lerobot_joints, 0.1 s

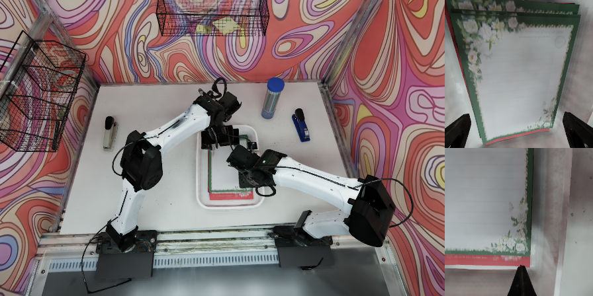R joints 52 77 52 -56 13 50, 183 -130 108, 29 0 -96, 2 -100 0, 0. L joints -45 127 115 -70 7 -44, 317 -36 113, 1 -20 -98, -1 -98 20, 91. Camera -128 -10 900, 49 -3 -87, -3 -100 1
{"right_j1.pos": 52.2, "right_j2.pos": 76.6, "right_j3.pos": 52.4, "right_j4.pos": -55.7, "right_j5.pos": 13.0, "right_j6.pos": 50.0, "right_grip.pos": 0, "left_j1.pos": -44.7, "left_j2.pos": 126.5, "left_j3.pos": 114.6, "left_j4.pos": -69.6, "left_j5.pos": 7.5, "left_j6.pos": -44.1, "left_grip.pos": 99}

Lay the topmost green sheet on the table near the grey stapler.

{"right_j1.pos": 52.1, "right_j2.pos": 77.1, "right_j3.pos": 52.3, "right_j4.pos": -55.3, "right_j5.pos": 14.3, "right_j6.pos": 50.4, "right_grip.pos": 0, "left_j1.pos": -44.7, "left_j2.pos": 127.2, "left_j3.pos": 114.4, "left_j4.pos": -70.3, "left_j5.pos": 7.4, "left_j6.pos": -44.7, "left_grip.pos": 100}
